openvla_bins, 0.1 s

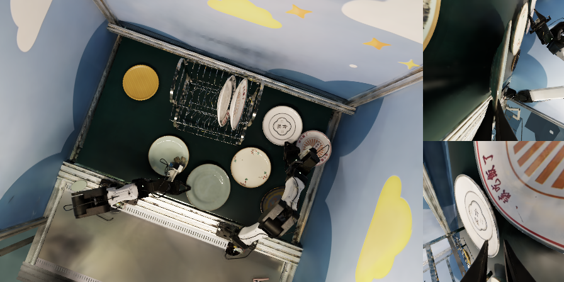R 366 23 1426, -13 -65 75, 14 73 66, 26. L -112 223 1381, 86 14 49, 51 -9 -86, 5. Camera 1457, 0 -7 -100

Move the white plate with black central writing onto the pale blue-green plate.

127 126 131 127 127 128 69 126 129 133 128 125 128 0
